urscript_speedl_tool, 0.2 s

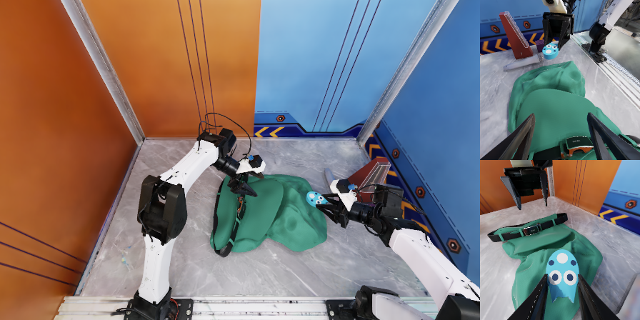R 275 634 352, -72 42 55, 61 1 79, 42. L 57 611 406, 80 52 -29, -34 0 -94, 75. Camera 793, 0 76 65, 100 0 0

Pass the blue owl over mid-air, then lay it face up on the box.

speedl(in_tool([-0.051, 0.068, -0.066, -0.28, 0.00, 0.12]), a=5) # right
rq_move(255) # right
speedl(in_tool([-0.002, -0.001, -0.023, 0.03, 0.01, 0.01]), a=5) # left
rq_move(47) # left
